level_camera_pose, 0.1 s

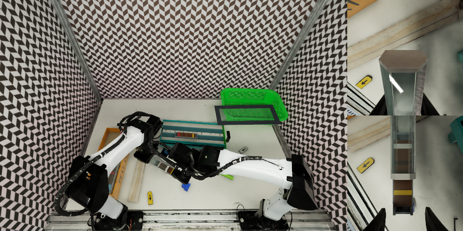R 22 726 290, -36 90 23, 49 -2 87, 47. L -114 756 365, -2 100 2, 50 -1 87, 37. Camera 883, 0 77 63, 100 -1 0
R506682323464590523549498587047 L472689341498600502550499587037

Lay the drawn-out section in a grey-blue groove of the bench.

R504680323462589523550499586047 L472689341498600503550499587025
